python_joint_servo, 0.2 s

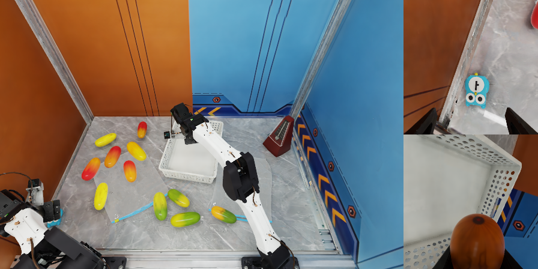R joints 35 138 135 -57 22 -68, 507 -23 151, 60 -4 -80, 80 14 59, 49. L joints 59 61 37 -34 11 40, 163 517 107, 44 35 -83, 33 -92 -21, 84. Camera -136 -58 890, 65 -1 -76, 0 -100 1
right.servo_j([0.613, 2.412, 2.353, -1.002, 0.382, -1.180])
right.gripper.move(0.049)
left.servo_j([1.029, 1.062, 0.645, -0.598, 0.191, 0.699])
left.gripper.move(0.084)

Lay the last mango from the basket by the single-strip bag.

right.servo_j([0.746, 2.270, 2.245, -1.039, 0.315, -1.277])
right.gripper.move(0.038)
left.servo_j([1.167, 1.011, 0.578, -0.598, 0.346, 0.764])
